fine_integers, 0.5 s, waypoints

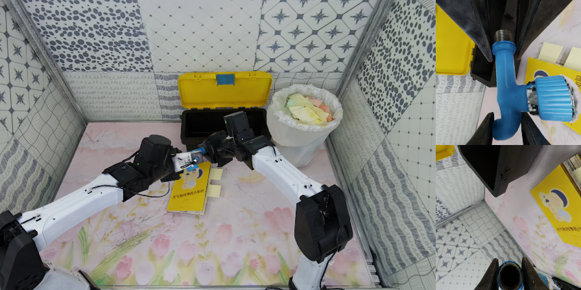R 413 -18 214, 41 70 -59, -61 -28 -74, 26. L 379 59 216, 73 -32 -60, -68 -24 -70, 28. Camera -111 -64 884, 63 0 -78, 0 -100 0
41277,-1809,21424,-19733,9812,-728,2565,37893,5862,21599,-19175,17310,-12283,2846

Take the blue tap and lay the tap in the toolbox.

41317,-1538,21501,-19626,9724,-809,416,37980,5795,21760,-19146,17233,-12426,1014
